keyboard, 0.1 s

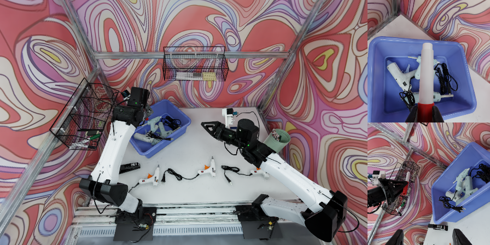R 100 544 422, -79 16 60, 43 84 34, 51. L -206 541 506, -17 69 70, 80 -32 51, 16. Camera 886, 0 77 63, 100 0 0

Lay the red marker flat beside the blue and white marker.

L> d18 f3 s2 i2 e6 j2 x16
